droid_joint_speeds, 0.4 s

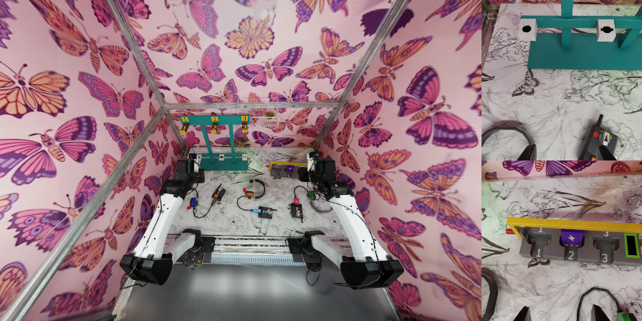R joints 5 60 63 -42 2 6, 316 -283 260, 77 4 -64, 0 -100 -6, 42. L joints -7 60 64 -48 -7 -5, 304 288 257, 73 3 -68, 3 -100 -1, 42. Camera -107 35 872, 63 3 -78, 2 -100 -2

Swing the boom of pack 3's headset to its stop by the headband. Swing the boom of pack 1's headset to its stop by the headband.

[0.20, 0.26, 0.76, -0.84, 0.10, 0.08, 0.54, -0.08, 0.24, 0.69, -0.73, 0.02, -0.07, 0.54]
